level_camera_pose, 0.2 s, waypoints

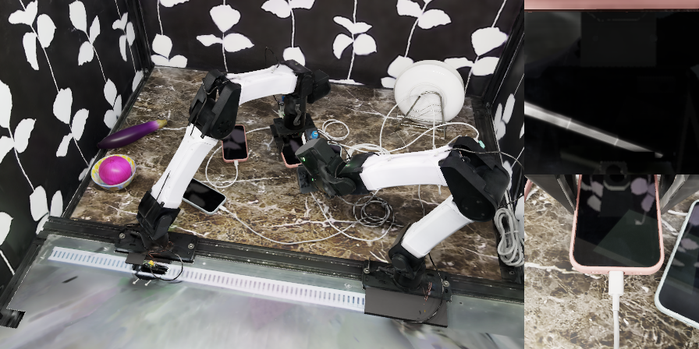R 112 904 842, -21 62 75, 96 1 26, 33. L 79 953 984, 0 100 0, 97 0 25, 75. Camera 1025, -1 74 68, 100 1 0
R528726460479562575596501526033 L520738496500600500597500525075

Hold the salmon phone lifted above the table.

R524730468477560577596502527034 L520738496500600500597500525034
